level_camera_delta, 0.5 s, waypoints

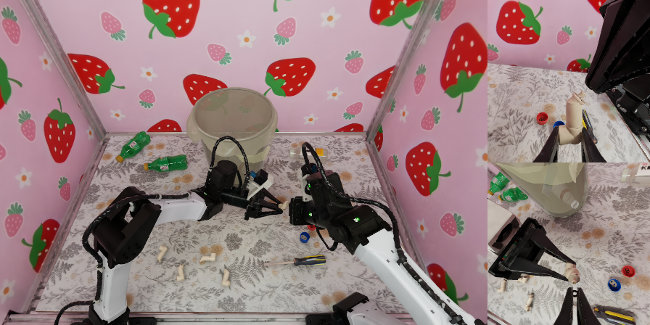R 126 661 401, -34 72 60, 94 29 19, 7. L 90 711 428, 97 16 -20, -17 -20 -96, 23. Camera 875, -1 76 64, 100 1 0

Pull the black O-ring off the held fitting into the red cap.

R515473481480545537495 L494515514496495505490
